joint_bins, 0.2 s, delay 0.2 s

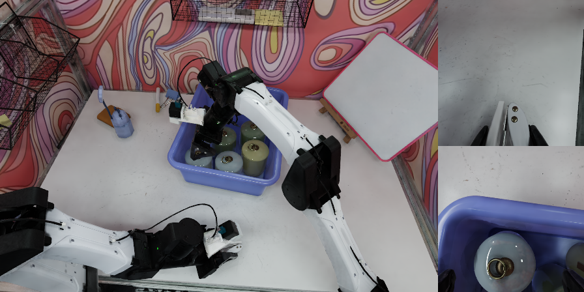R joints 39 142 147 -77 -23 -45, 379 86 145, 1 48 -87, 100 -4 -1, 94. L joints -69 81 18 30 -1 2, 123 -17 48, 31 -77 -56, -93 -36 -2, 31. Camera -123 -3 736, 64 4 -77, 6 -100 0

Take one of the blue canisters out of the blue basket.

128 128 128 128 128 128 255 121 155 134 150 130 128 0
